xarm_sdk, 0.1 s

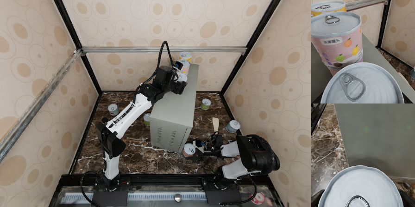R 181 -159 38, 20 91 -37, 98 -22 -1, 92. L 424 -72 413, 71 -62 -32, -66 -75 0, 74. Camera -127 69 872, 65 -2 -76, -1 -100 1
right.set_servo_cartesian([180.6, -159.3, 38.1, -178.3, -68.4, 75.6])
right.set_gripper_position(845)
left.set_servo_cartesian([423.8, -71.9, 413.4, -179.7, -71.3, -41.5])
left.set_gripper_position(681)

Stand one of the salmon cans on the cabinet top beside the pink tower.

right.set_servo_cartesian([180.8, -159.3, 38.2, -178.2, -68.3, 75.6])
right.set_gripper_position(850)
left.set_servo_cartesian([421.9, -71.4, 395.0, -179.4, -68.6, -41.8])
left.set_gripper_position(557)
